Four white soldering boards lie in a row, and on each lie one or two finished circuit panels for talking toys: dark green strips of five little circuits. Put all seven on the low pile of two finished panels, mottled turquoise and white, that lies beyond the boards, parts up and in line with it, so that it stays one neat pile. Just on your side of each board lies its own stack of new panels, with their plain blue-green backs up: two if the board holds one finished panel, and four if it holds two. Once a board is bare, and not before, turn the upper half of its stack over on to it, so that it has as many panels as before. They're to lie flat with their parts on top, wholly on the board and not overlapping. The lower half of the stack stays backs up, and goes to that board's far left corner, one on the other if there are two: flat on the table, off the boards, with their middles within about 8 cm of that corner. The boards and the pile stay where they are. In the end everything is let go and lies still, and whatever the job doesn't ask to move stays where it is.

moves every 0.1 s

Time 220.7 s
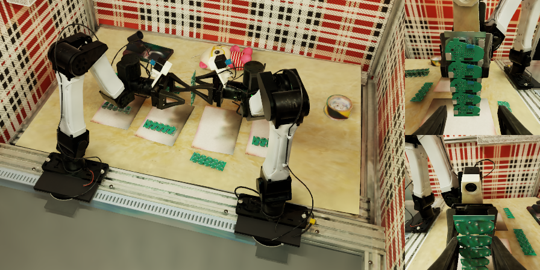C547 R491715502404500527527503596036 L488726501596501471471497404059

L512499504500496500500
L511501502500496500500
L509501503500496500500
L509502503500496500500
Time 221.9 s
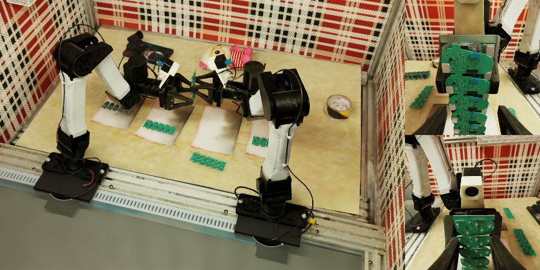C547 R491715502404500527527503596036 L494726501596501474474497404059

L500501502
hold
hold
hold
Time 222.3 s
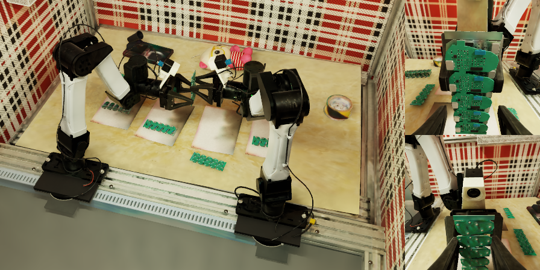C547 R491715502404500527527503596036 L494727501597501475475496403059

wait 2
L500498500
L500498500
L500498500
L500498500501500499490
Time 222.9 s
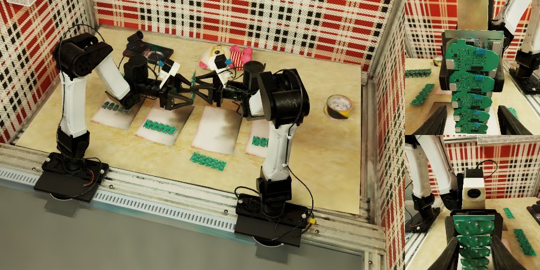C547 R491715502404500527527503596036 L494727501597501475475495403058

L500498500502500499490
L500498500501500499488
L500498500501500499493
L500498500501500499492
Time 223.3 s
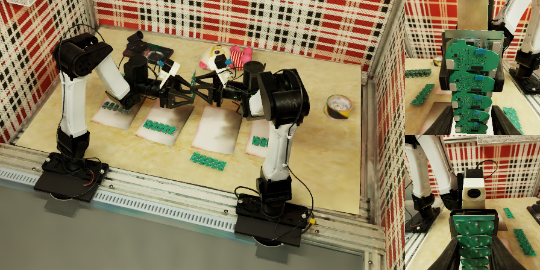C547 R491715502404500527527503596036 L494727501597501475475495403043

L500498500501500499495
L500498500501500499493
L500498500501500499495
L500498500501500499492
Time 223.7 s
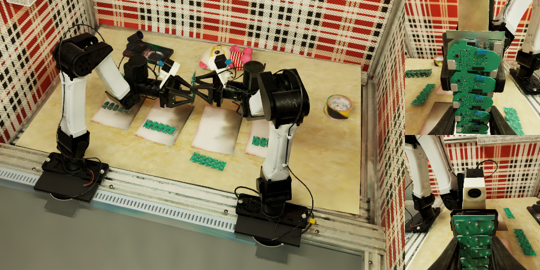C547 R491715502404500527527503596036 L494727502597501475475496403037

L500498500501500499493
L500498500501500499493
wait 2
L500499500501500499504
hold
L500499499501500499490
R500500500499500500523
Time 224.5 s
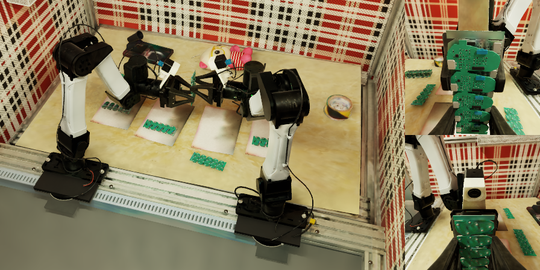C547 R491714502404500527527503596039 L494726502597501475475497403036

R500500500499500500523 L500499499500500500504
R500501500499500500515
L500504500498500502500
L500505499497501502500
R501500499 L500505499497501502500
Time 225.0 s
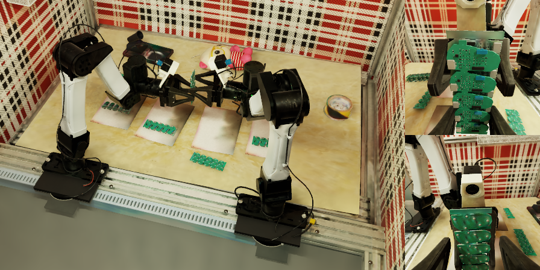C547 R491715502404500527527503596057 L494725502597499475475499403036

R508500497 L493505501496499505500
R515500496 L486506503495497508500
R525500493499503499500 L487512501493494514500
R530497490500506498500 L490520499492492519500
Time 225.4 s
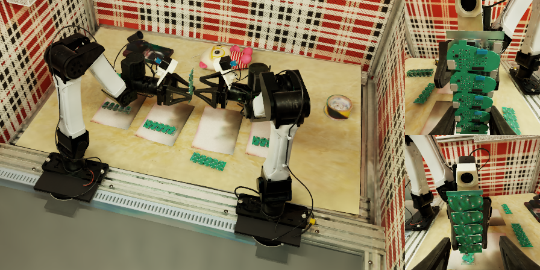C547 R497716502405501530530506595057 L492724501597504478478495403036

R534496487500511494500 L499530496491491524500
R535498488500515490500 L505539496491490528500
R536505491497518487500 L509540494492491531500
R537515494494520484500 L511536498495491531500
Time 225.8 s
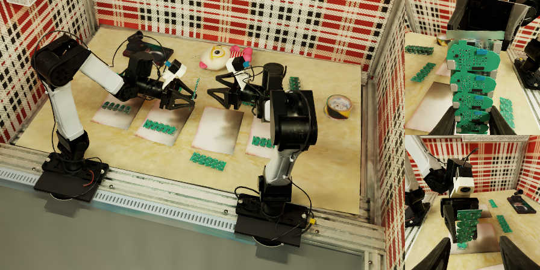C547 R508712498411508544544499590057 L494731499595525484488484402036

R537525497490520482500 L509532500499492531500
R537530497488519480500 L507532499500494532500
R537528498487517479500 L504532498501496533500
R537523499489515477500 L503532497502497533500
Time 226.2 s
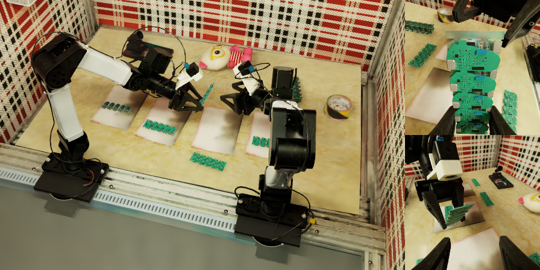C547 R519719498424528559561498579057 L500734498586549489496484401036

R537519499489513476500 L501535497503498533500
R537520497489511475500 L498540496503500534500
R536520497488509475500 L496539496503501534500
R536520496488508474500 L496536497504503534500
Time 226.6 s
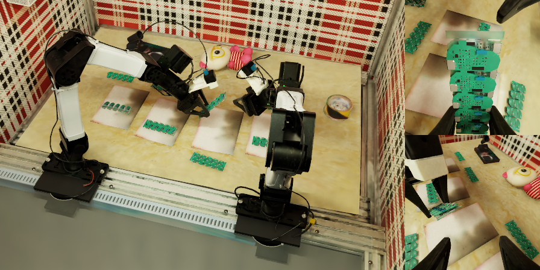C547 R530725498441551563569491572057 L504741497570571491499488401036

R535520497486506474500 L495533496505504533500
R536521497485504474500 L493532496505506532500
R536520498484502475500 L490532496505507532500
R536519497484501475500 L489532496505508532500
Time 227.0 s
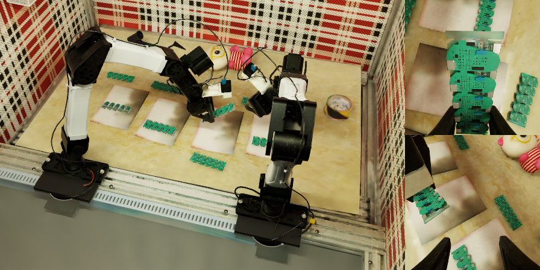C547 R539731499458572556569485571057 L507746497549587493496495400036

R535518496483498476500 L487532496506509532500
R535517496482497477500 L485531496506510532500
R526511496487497484500 L482525496504507525500
R523510495488496486500 L481522498503507524500
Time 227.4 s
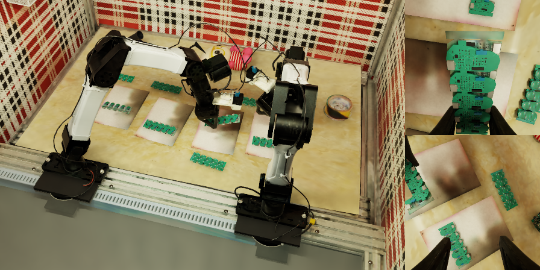C547 R548736499473587542564483575057 L508752496528596497488500401036

R521508494488496487500 L480520498503507523500
R521507498488496487500 L486519499503508521500
R515504498491497491500 L485518497501506517500
R513504496492497493500 L482517496500505516500
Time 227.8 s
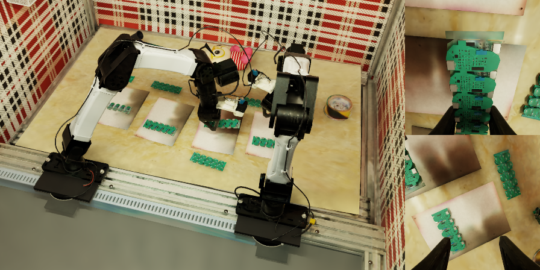C547 R553739499482593532559485579057 L508754496516599500483502402036

R511502496493497494500 L483514497500504514500
R511502498493497494500 L487513498500504513500
R511502499493497494500 L488514497500505513500
R511502499493497495500 L488514497500505513500
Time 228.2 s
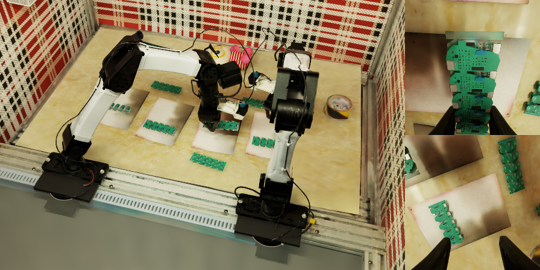C547 R556741499486596525556487582057 L507755497510600501480503402036

R511502498493497495500 L487514497500504513500
R509502498494497496500 L487513497499503512500
R506500497496498497500 L487512497499503510500
R504498498 L487511497498502509500
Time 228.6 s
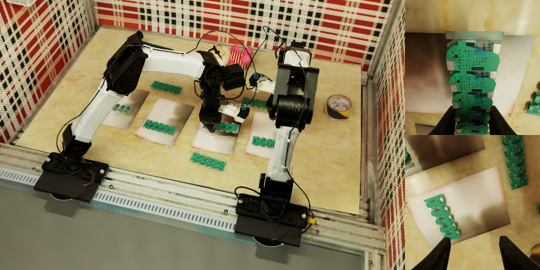C547 R558742499489597521553488584057 L507756497505600503477504403036

R503497498 L487510497498502508500
R502497499 L488510497498501508500
R502497499 L489510497498501507500
R501497500 L490509497498501507500
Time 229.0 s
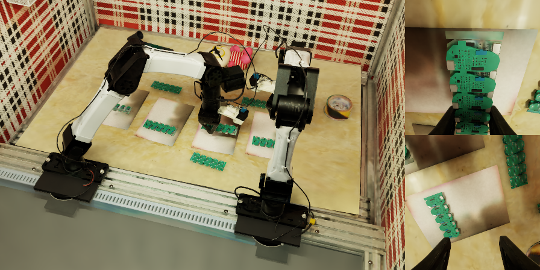C547 R559741499490597521553488584057 L505758496501600502476502403036

R501498500 L492505498499501505500
L496501499
hold
hold
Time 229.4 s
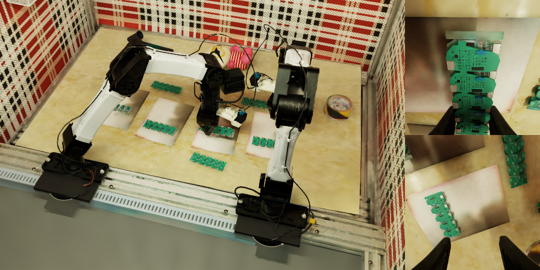C547 R559741499490597520553488584057 L504759496498600501476500403037

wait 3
L501507498
L500514497
L500518497
L499522497500500499500
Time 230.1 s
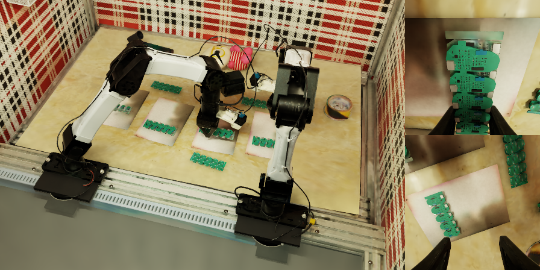C547 R559741499490597520553488584057 L503761495498600501475500403037

L500519499
L501516500
L503511501
L502509501
